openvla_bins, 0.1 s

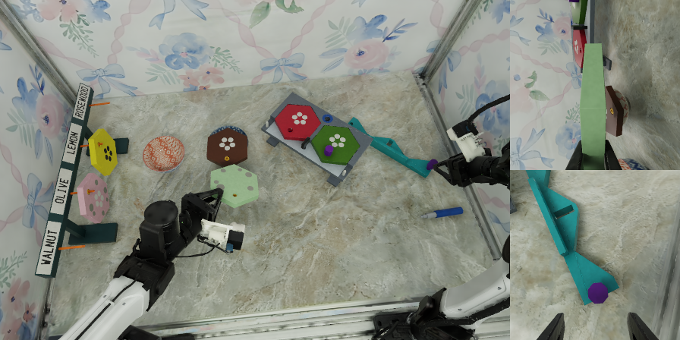R 502 -15 865, -27 -11 96, 91 -37 21, 52. L -84 59 749, 51 -52 68, -18 71 68, 15. Camera 853, -2 -47 -88

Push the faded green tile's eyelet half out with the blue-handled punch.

128 132 125 124 132 141 146 128 128 128 128 128 128 0
